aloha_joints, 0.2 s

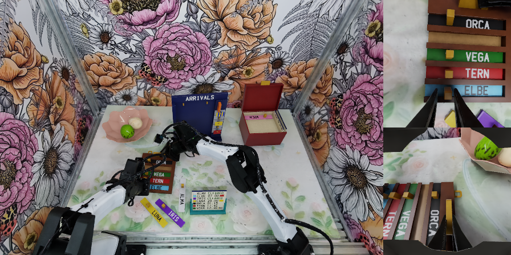R joints 41 149 121 -20 -34 -32, 418 179 33, 6 78 -62, 100 -8 0, 10. L joints -12 72 27 -18 -1 -10, 258 251 29, 45 -7 -89, -6 -100 5, 26. Camera -140 58 887, 65 -2 -76, -1 -100 2
[-0.215, 1.253, 0.468, -0.318, -0.025, -0.170, 0.28, 0.711, 2.607, 2.103, -0.342, -0.594, -0.551, 0.11]

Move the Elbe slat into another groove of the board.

[-0.208, 1.268, 0.460, -0.274, -0.011, -0.170, 0.29, 0.718, 2.603, 2.096, -0.325, -0.554, -0.513, 0.00]
